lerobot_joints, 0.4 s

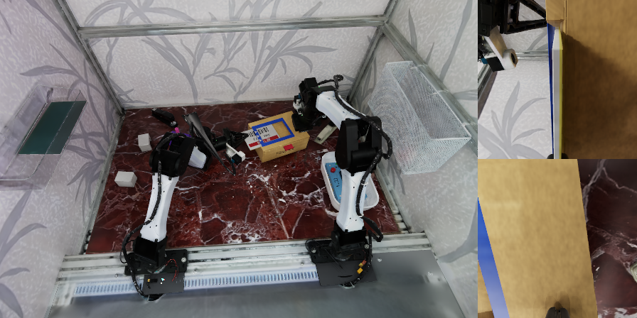R joints 5 121 103 -58 0 -2, 465 -251 96, 26 4 -97, 14 -99 0, 0. L joints -21 142 73 69 51 90, 465 -23 77, 30 -96 0, 1 0 -100, 3. Camera -199 32 872, 57 -2 -82, -6 -100 -2
{"right_j1.pos": 5.5, "right_j2.pos": 120.7, "right_j3.pos": 102.9, "right_j4.pos": -57.6, "right_j5.pos": -0.2, "right_j6.pos": -2.1, "right_grip.pos": 0, "left_j1.pos": -21.2, "left_j2.pos": 142.4, "left_j3.pos": 73.2, "left_j4.pos": 69.3, "left_j5.pos": 50.9, "left_j6.pos": 90.2, "left_grip.pos": 3}

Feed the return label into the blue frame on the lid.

{"right_j1.pos": 5.4, "right_j2.pos": 120.9, "right_j3.pos": 101.8, "right_j4.pos": -56.4, "right_j5.pos": 0.0, "right_j6.pos": -2.7, "right_grip.pos": 0, "left_j1.pos": -21.9, "left_j2.pos": 142.9, "left_j3.pos": 74.7, "left_j4.pos": 68.3, "left_j5.pos": 50.0, "left_j6.pos": 90.2, "left_grip.pos": 0}
